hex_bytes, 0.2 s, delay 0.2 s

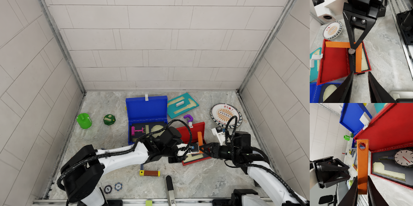R 233 754 355, -81 44 38, 54 81 22, 18. L 148 745 331, 71 67 21, 2 27 -96, 32. Camera 886, 1 76 65, 100 -1 0

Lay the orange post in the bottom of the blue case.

8047FD8038087F980DDFC800800800800800800A44
